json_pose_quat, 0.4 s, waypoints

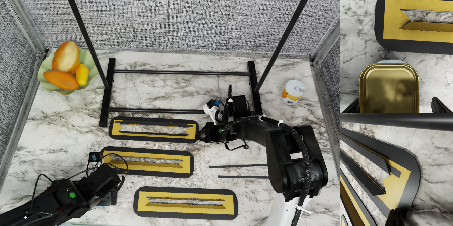R 369 -131 15, 15 71 -69, 23 -70 -67, 0. L 176 185 41, 40 1 -91, 0 -100 -1, 79. Camera -42 -30 893, 50 0 -87, 1 -100 0
{"right": {"position": [0.369, -0.131, 0.015], "rotation": [0.377, -0.916, -0.079, -0.116], "gripper": 0.000}, "left": {"position": [0.176, 0.185, 0.041], "rotation": [0.003, -0.978, -0.001, -0.207], "gripper": 0.079}}

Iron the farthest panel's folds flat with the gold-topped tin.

{"right": {"position": [0.358, -0.138, -0.012], "rotation": [0.343, -0.933, -0.064, -0.086]}, "left": {"position": [0.175, 0.189, 0.032], "rotation": [0.010, -0.980, -0.004, -0.201], "gripper": 0.070}}
